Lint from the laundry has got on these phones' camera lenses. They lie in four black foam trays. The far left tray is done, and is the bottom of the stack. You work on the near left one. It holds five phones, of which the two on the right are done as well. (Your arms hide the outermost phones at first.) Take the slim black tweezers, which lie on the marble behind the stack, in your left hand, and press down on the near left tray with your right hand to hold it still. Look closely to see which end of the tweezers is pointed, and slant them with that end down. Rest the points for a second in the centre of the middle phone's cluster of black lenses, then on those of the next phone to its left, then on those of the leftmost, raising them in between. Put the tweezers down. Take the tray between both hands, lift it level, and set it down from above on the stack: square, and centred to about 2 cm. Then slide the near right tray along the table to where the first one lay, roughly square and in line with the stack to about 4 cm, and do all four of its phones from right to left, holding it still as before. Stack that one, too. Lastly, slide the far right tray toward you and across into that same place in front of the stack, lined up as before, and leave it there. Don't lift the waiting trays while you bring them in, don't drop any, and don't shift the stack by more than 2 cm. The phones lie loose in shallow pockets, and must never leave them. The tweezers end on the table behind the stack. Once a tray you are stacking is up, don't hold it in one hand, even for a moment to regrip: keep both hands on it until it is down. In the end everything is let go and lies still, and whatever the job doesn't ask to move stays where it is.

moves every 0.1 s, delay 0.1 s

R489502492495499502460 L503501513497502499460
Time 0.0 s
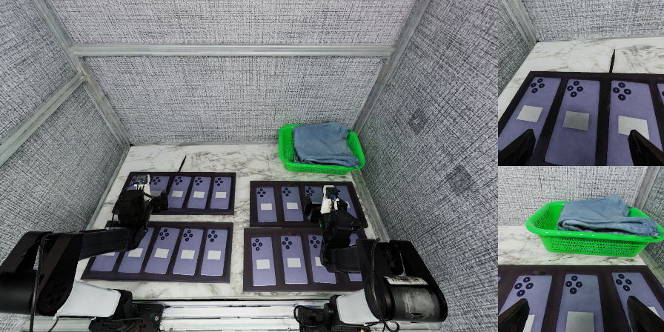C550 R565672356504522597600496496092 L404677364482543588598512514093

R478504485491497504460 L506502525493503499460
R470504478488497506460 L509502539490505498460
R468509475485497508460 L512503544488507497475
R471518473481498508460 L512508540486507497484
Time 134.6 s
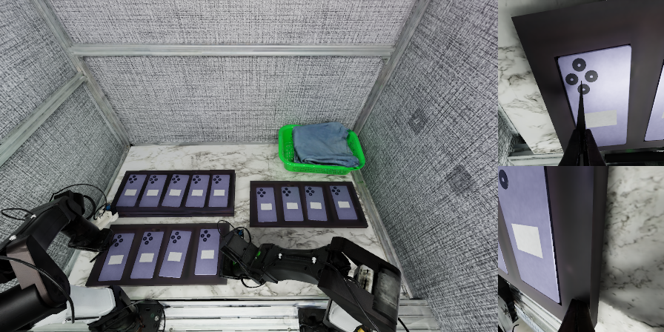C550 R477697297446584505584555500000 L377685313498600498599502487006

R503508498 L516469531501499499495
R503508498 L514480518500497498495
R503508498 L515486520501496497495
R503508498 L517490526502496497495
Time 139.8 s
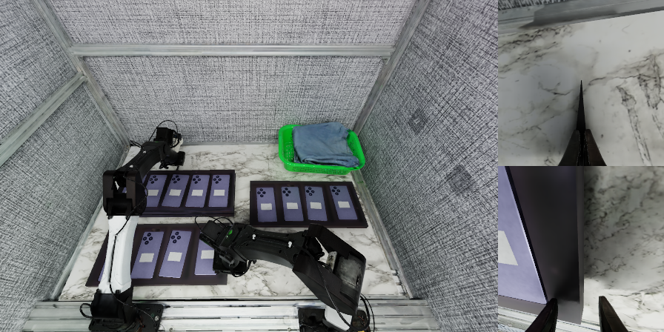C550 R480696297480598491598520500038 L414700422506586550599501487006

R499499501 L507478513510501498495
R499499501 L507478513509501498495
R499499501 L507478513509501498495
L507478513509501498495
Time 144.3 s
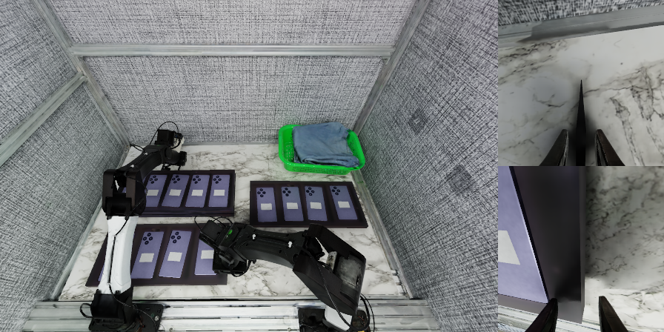C550 R480696297480597491598521500038 L416700425507582557599500487028

L500458503
L500445503
L500438500
L495436490499500500500
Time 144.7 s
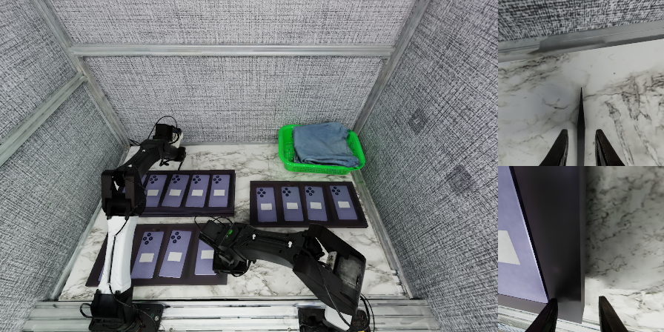C550 R480696297480597491598521500038 L416692426507581557599500487028

L491438479496499499500
L486456464492499499507
L480463456492499498507
L475467453493499498500
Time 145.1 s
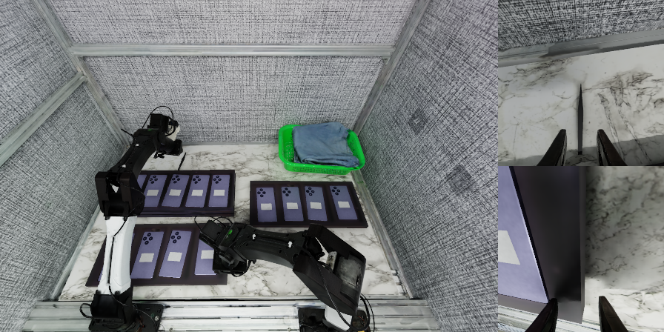C550 R480696297480597491598521500038 L415681421508584553599499487033

L481472468497499498500
L484477471498500499500
L486483467497501498500
L484485459495501498500
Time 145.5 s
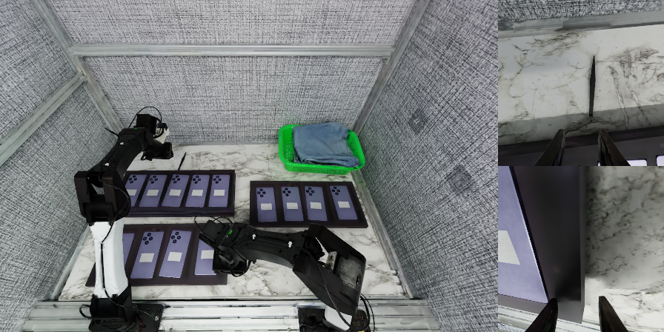C550 R480696297480597491598521500038 L408678410507588546600497491034

L485479472
L483476473499501499500
L484478468498501498500
L483483458495501498500
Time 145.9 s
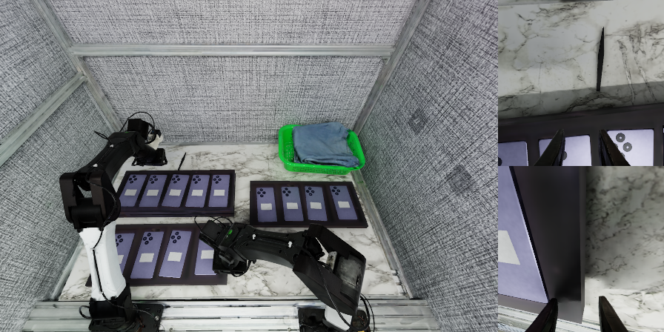C550 R480696297480597491598521500038 L403678400508591541600494492034

L486484467497501498500
L486483468497501499500
L486484465496502498500
L483487457494502498500
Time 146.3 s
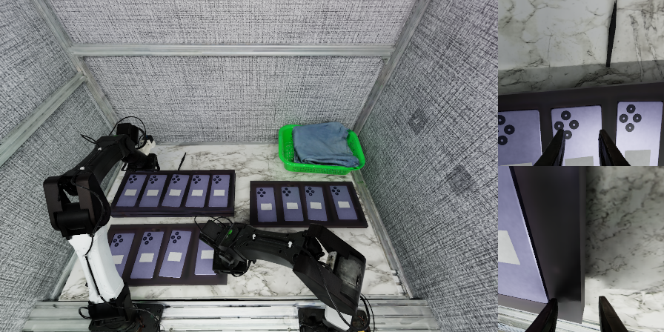C550 R480696297480597491598521500038 L398678390509593535600492494034

L487485466496502498500
L486485465496501498500
L488486463496502498500
L485488454494502498500
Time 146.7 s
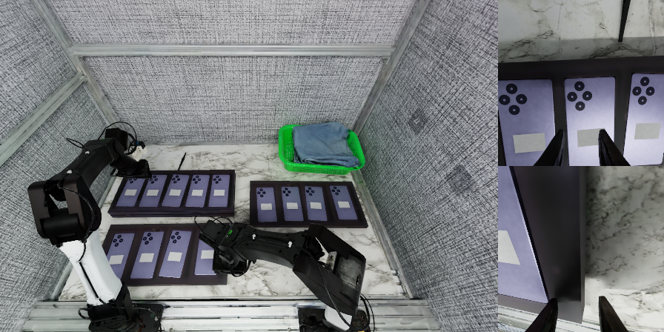C550 R480696297480597491598521500038 L392677381510595529599491496034

L488487465496501498500
L488487465495501498500
L489489463495502498500
L486491454493502497500
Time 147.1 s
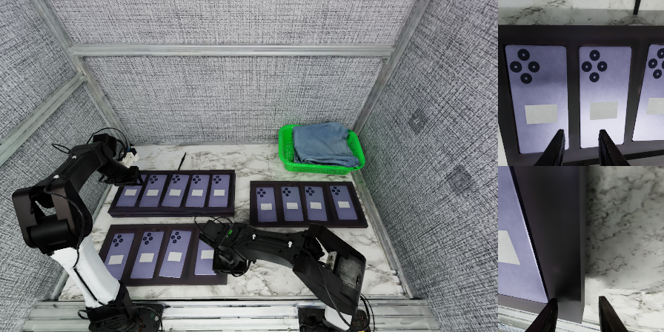C550 R480696297480597491598521500038 L387677371511596524599489498034

L489489462494502497500
L489488463495502498500
L490489460494502497500
L488491452493502497500
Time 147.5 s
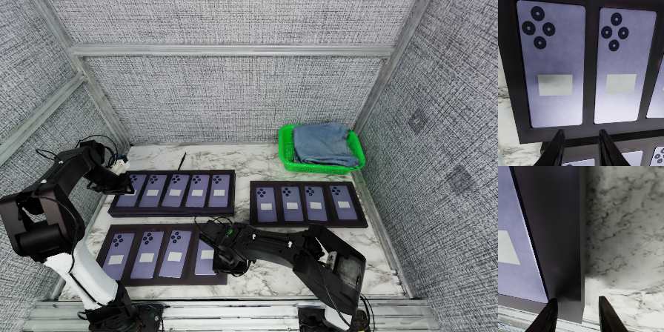C550 R480696297480597491598521500038 L381678361512598518599488500034

L491490462494501497500
L491490462494502497500
L491491460493502497500
L488492452492502497500
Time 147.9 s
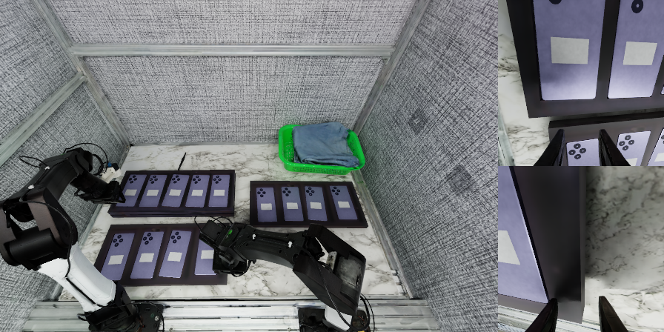C550 R480696297480597491598521500038 L376678351514598512599486502035

L491490460494502498500
L491491459493502498500
L490492457492503498500
L488495450491502498500
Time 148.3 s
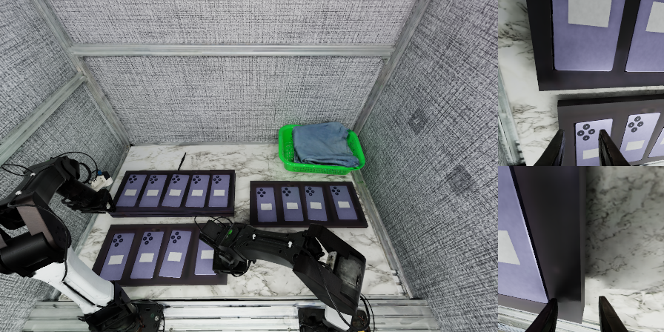C550 R480696297480597491598521500038 L371678341516598506599484504035

L487507452491501498500
L492517459491502498500
L497520469493503499500
L498521480495504500500
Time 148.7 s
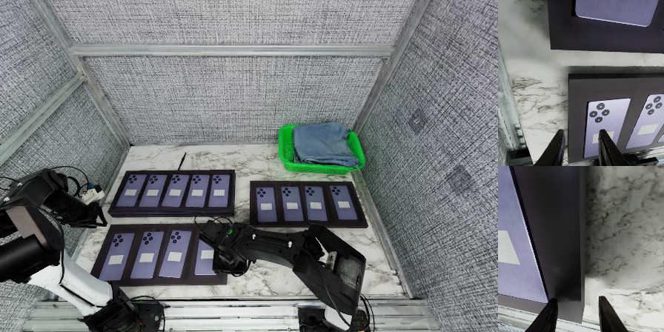C550 R480696297480597491598521500038 L367682329519598498598481507035

L498521487497503500500
L498521491497502500500
L499520492497502499500
L499517492497501499500
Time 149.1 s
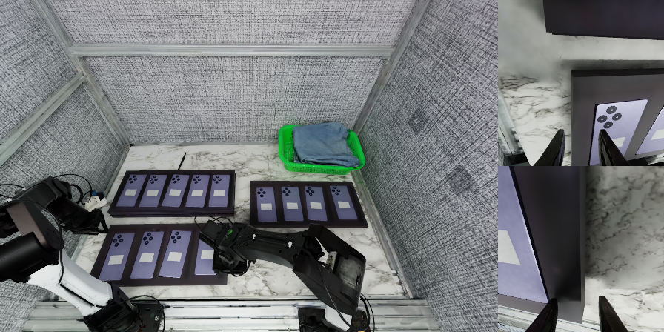C550 R480696297480597491598521500038 L366689326518598496598482506035

L500511493
L500509492
L501508492
L502510491497501498500
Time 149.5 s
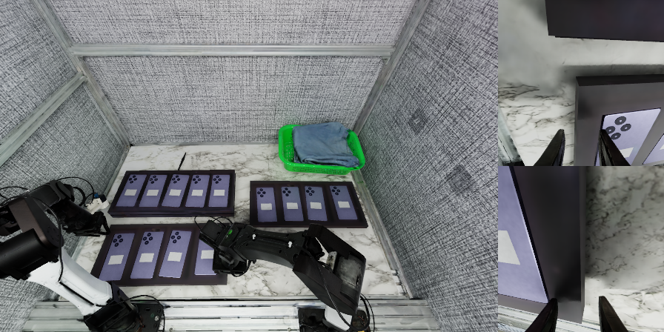C550 R480696297480597491598521500038 L366693326518598496598483506035

L503511491497501498500
L503510491497501498500
L503506491497501498500
L503503492497501499500
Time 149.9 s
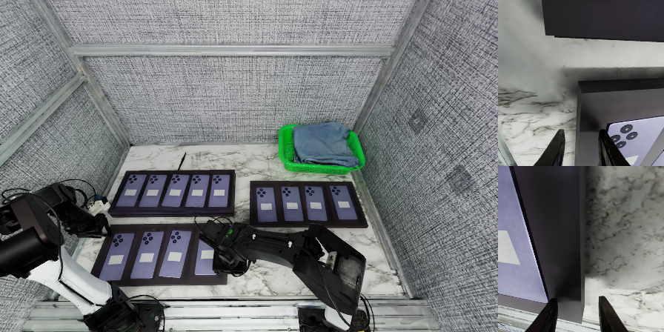C550 R480696297480597491598521500038 L366696326518598496598482506035

L503502492497501498500
L503501491497501498500
L504501491497501498500
L504501491497501498500
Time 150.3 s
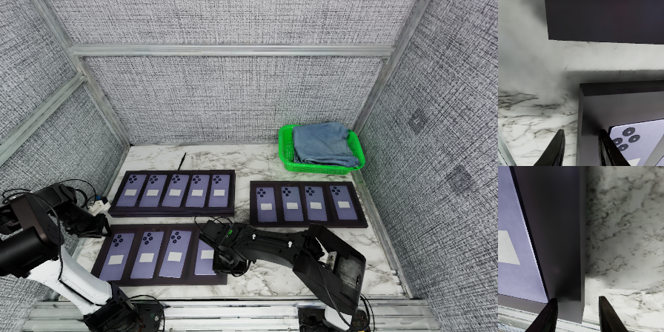C550 R480696297480597491598521500038 L365696326517598496598483506035

L504500491497501498500
L503500493498501498500
L503499494
L502499496
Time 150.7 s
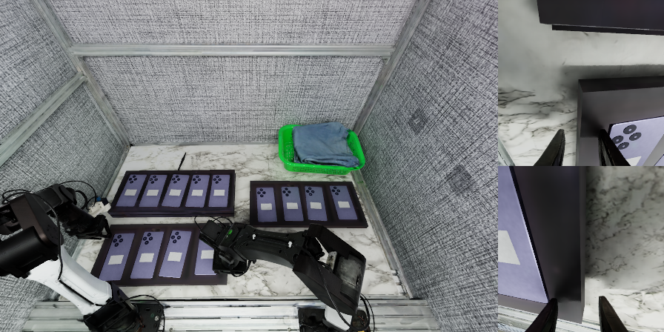C550 R480696297480597491598521500038 L366696325518598495598482505035

L502499498
hold
hold
hold
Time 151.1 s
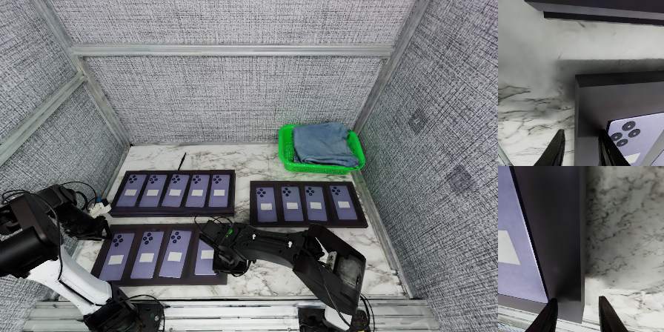C550 R480696297480598491598520500038 L366696324520598493598481505035

hold
R499503500 L499502502
R498506500501500500500 L498505503
R497508500502500501500 L497507503501499501500
R497508501 L497508504
R500508499 L497508503
R504510497500500498500 L497507502
R506511496500500497500 L498506502500499500500
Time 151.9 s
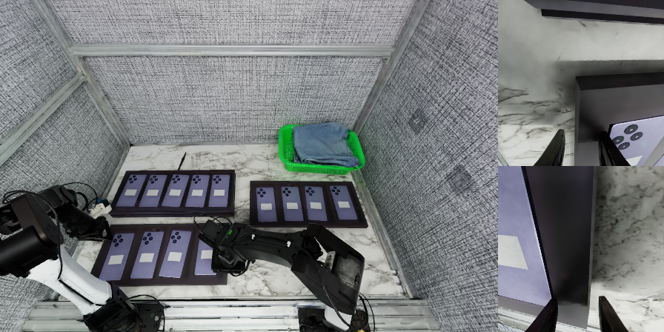C550 R478696298477597493597523500038 L366698324520598493598481505035

R506510496500500497500 L498505502
R505508496 L497504503
R505507496 L497504503
R505507496 L497504503
R505507496 L497504503
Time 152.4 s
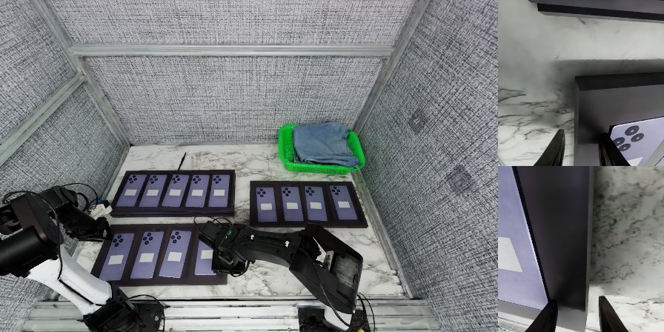C550 R479697298478597492598522501038 L367698324520598493598480505035

R504506497 L497504503
R503504499 L497504503
R503504498 L497504503
R503504498 L497504503
R495499500500500501500 L503502502501500500500
R487495501501500504500 L508501502500500499500
R482493502501499506500 L512501500500500497500
R477491503502499508500 L515500499499500495500
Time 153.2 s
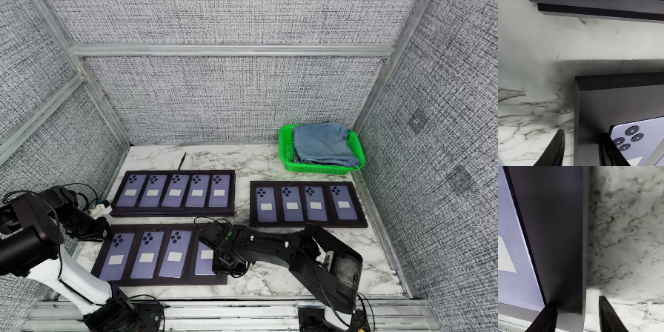C550 R479698297479597493598521501038 L367698324520598493598480506035

R475489504502499509500 L518500498499500494500
R474487506502499510500 L521500497499500492500
R471485507502499512500 L524500496498499491500
R468483507503499513500 L524499495498499491500
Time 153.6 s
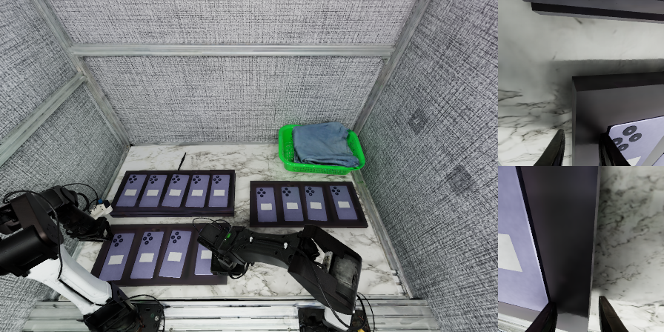C550 R478698297478597493598522501038 L367698324522597493598479505035

R464481508503498515500 L525498495498499490500
R460479509503498517500 L528498494497499489500
R454474510504497520500 L532497493497499487500
R448469511505497523500 L536496492496499485500
R448469511505497523500 L536496491496499485500
R448469511505497523500 L535496492497499485500
R449472510504497522500 L536497491496500485500
R449474510504497521500 L538499491496500486500
R457481508504498517500 L534502491497499487500
R466488506504498513500 L530505491499499489500
R471492505505499510500 L528506491501499490500
R476496504506499508500 L526508491503499491500
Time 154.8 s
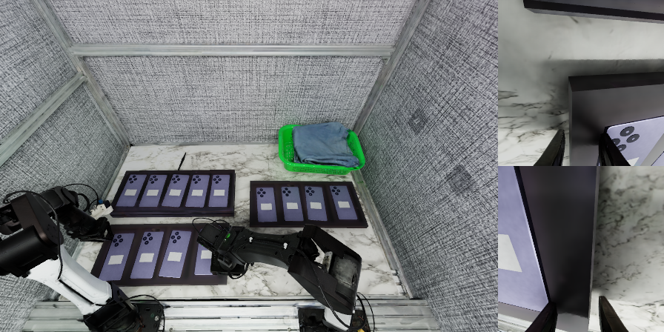C550 R478698297478597494598522501038 L368698324522597494598479506035

R482498503506500506500 L522507492505498492500
R487501502506500504500 L519508492506498494500
R489501502506501504500 L518508492507498494500
R491501501507501504500 L518508492507498494500
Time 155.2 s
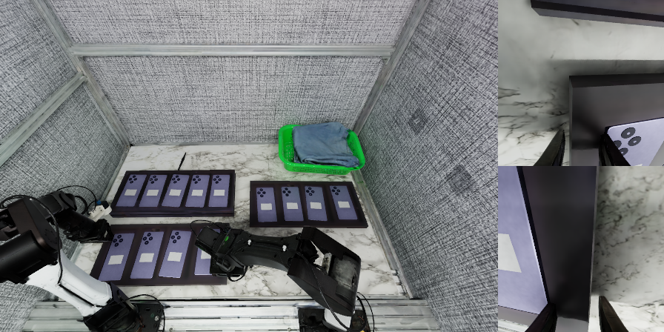C550 R478698297480598498598520501038 L368699324520598502598480506035

R490501501507501504500 L518509492506498493500
R490501501506501504500 L519509491506498493500
R491501501504501504500 L518509492503499494500
R492501501503501504500 L516508493501499494500
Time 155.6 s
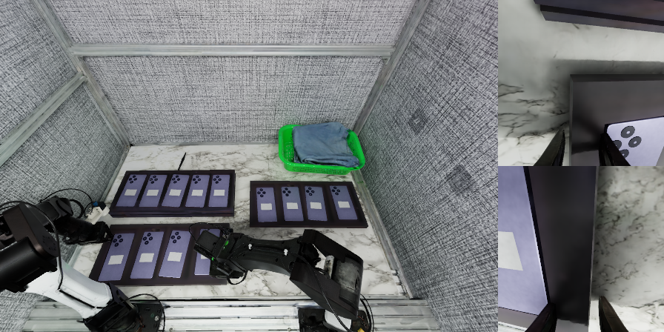C550 R478698297480598503598520502038 L368698324519597513598480506035

R493501501502501504481 L514508494499500495481
R493501501502501503481 L513508495499500495481
R496501502501501500488 L508507498500500499489
R497500502501501499489 L505506499500500502489
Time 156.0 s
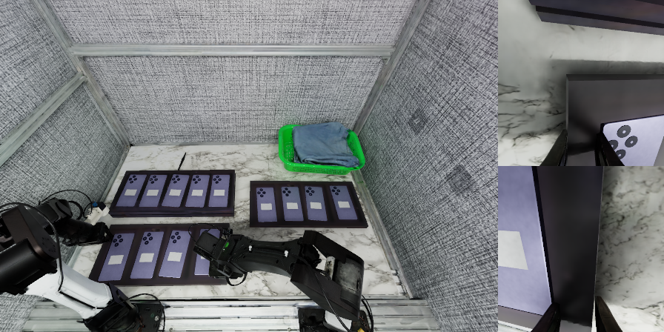C550 R477698297479598505598521502031 L369698324520597515597479506027

R495497503502501499489 L503504502501499504489
R493494504503501499490 L501501504502499505490
R491491506503501500490 L499498507503499506490
R489487507504501502490 L496495510505499506490
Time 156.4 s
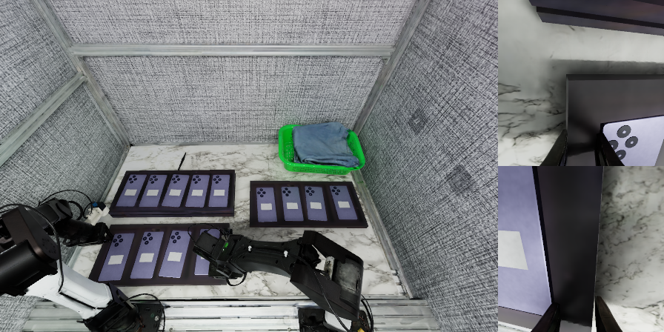C550 R477698297480598505598520502031 L369698324519597516598480506027

R492489506503501501490 L496496509504499505490
R494492505 L497497508503499505490
R496494504502501500490 L498497507503499504490
R498496504501501499490 L498498506502499504490
R500497503501501498490 L498498505502499504490
R502498502501501497490 L498499505502499504490
R502498502501501497490 L498499505502499504490
R501498502 L498499505502499504490
R501498503 L498499505502499504490
R500498503 L498499505502499504490
R500498503 L498499505502499504490
R500498503 L498499505502499504490
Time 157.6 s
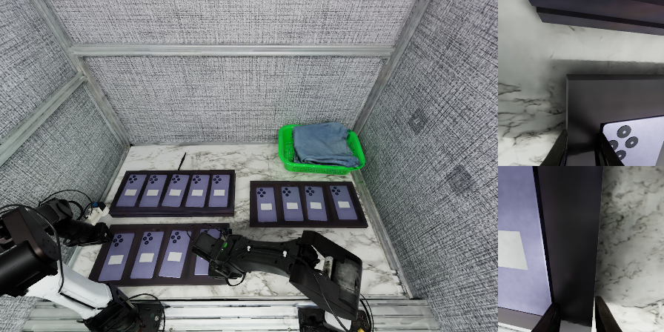C550 R477698297481598505598519502031 L369698324519597516598480506027

R501498503 L498499505502499504490
R501499502 L498499505502499504490
R501499502 L498499505502499504490
R500498503 L498499505502499504490
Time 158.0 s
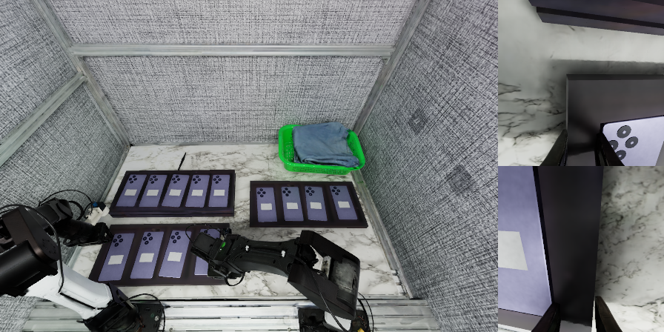C550 R477698297483598506598517502031 L369698324519597516598480506027

R500498502 L498499505502499504490
R500498502 L498499505502499504490
R500499502 L498499505502499504490
R500499502 L498499505502499504490
R500499502 L498499505502499504490
R500499502 L498499505502499504490
R500499502 L498499505502499504490
R500499502 L498499505502499504490
R500499502 L498499505502499504490
R500499502 L498499505502499504490
R500499502 L498499505502499504490
R500499502 L498499505502499504490
R500499502 L498499505502499504490
L498499505502499504490
L498499505502499504490
R496497496498499501490 L496492506503500506490
R493494492496497501490 L495486508504500508490
R495492494497498500490 L496486506503500507490
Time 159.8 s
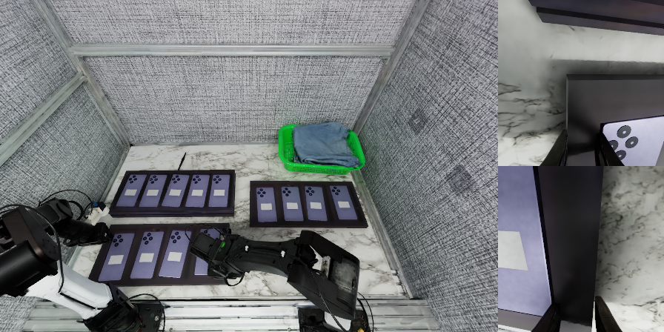C550 R477698297483598506599517502031 L369698324518597516598480506027

R497492496498499499490 L496485506503500506490
R498493496 L496485504502500505490
R499493497 L497483503502500504490
R499493497499499500490 L497481502502500504490
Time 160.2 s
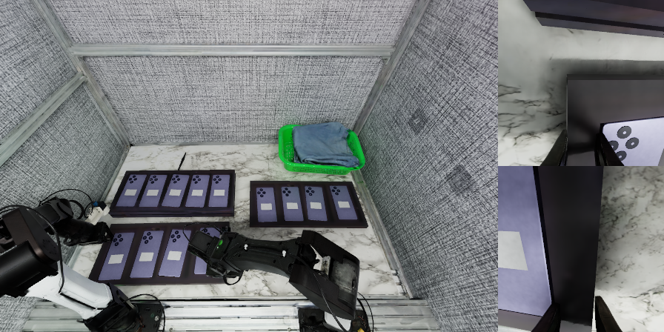C550 R477696297486599506599514501031 L369698324518597516598481506027

R499491498 L497480502501500503490
R498489499 L497478502501500503490
R498488499500500501490 L498477501501500503490
R499489499 L499478500501500503490
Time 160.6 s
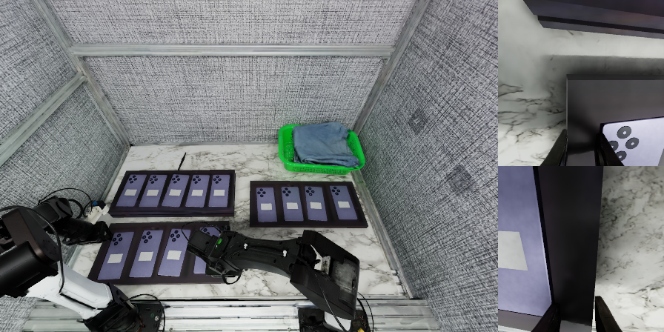C550 R477694297486599506599514501031 L369697324518597516598481506027

R500488499 L499478500501500503490
R500489498 L500479499
R501489498 L500480499
R501491498 L500481499
